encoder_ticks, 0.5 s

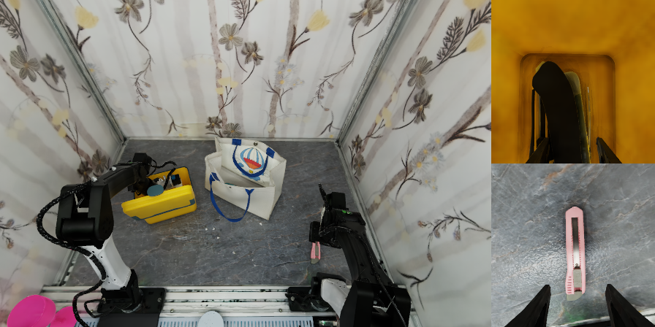R joints -10 62 37 -55 1 4, 181 -336 74, 16 -4 -99, -24 -97 1, 58. L joints 3 107 70 -47 19 70, 355 264 52, 10 -31 -94, -94 -34 1, 50. Camera -125 -43 891, 63 -2 -78, -1 -100 2
1940,2751,2466,1420,2058,2093,58,2079,3263,2842,1516,2268,2840,50

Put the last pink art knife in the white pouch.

1942,2838,2373,1618,2055,2096,57,2054,3150,2909,1493,2202,2627,51
